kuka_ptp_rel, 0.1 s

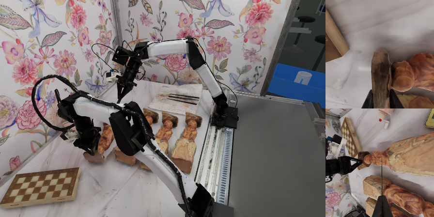R joints 19 124 119 -56 -33 35, 462 -48 189, 20 64 -75, -5 -75 -66, 1. L joints -13 144 138 -85 1 -21, 466 198 75, -2 -1 -100, 15 -99 0, 23. Camera 11 595 675, 28 -75 -59, -94 -34 -1

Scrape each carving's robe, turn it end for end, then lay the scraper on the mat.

R: PTP_REL {A1 1.27, A2 1.29, A3 1.65, A4 0.02, A5 0.19, A6 0.21}
R: GRIP(0.0)
L: GRIP(0.0)
